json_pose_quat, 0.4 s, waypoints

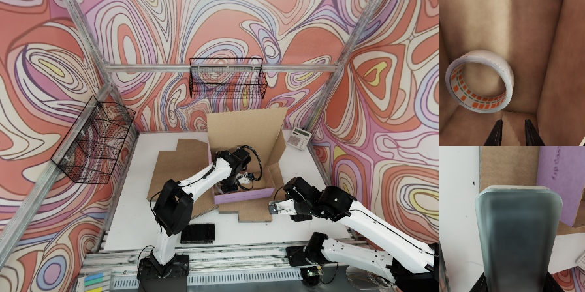R 155 -212 178, 37 3 -93, 93 7 37, 48. L 279 30 126, 12 2 -99, -98 -13 -12, 21. Camera -104 102 887, 64 -6 -77, -7 -100 1
{"right": {"position": [0.155, -0.212, 0.178], "rotation": [0.127, 0.668, 0.720, 0.141], "gripper": 0.048}, "left": {"position": [0.279, 0.030, 0.126], "rotation": [0.049, -0.752, 0.656, -0.039], "gripper": 0.021}}

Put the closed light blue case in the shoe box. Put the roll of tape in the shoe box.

{"right": {"rotation": [0.127, 0.668, 0.720, 0.142], "gripper": 0.005}, "left": {"position": [0.213, 0.038, 0.189], "rotation": [0.044, -0.776, 0.625, -0.073], "gripper": 0.022}}
